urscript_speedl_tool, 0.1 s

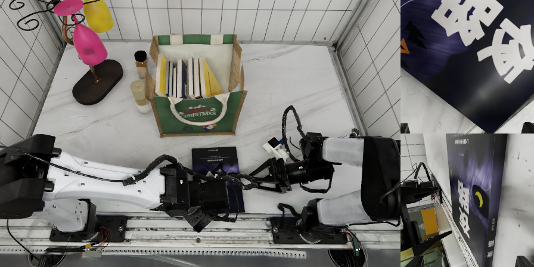R 162 700 241, -91 40 -7, 40 92 1, 74. L -14 710 181, 13 97 22, 67 7 -74, 92. Camera 752, 0 87 49, 100 0 0

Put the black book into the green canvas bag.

speedl(in_tool([0.000, 0.000, 0.000, 0.00, 0.00, 0.00]), a=5) # right
rq_move(50) # right
speedl(in_tool([-0.011, 0.008, 0.020, -0.01, 0.00, 0.03]), a=5) # left
rq_move(2) # left
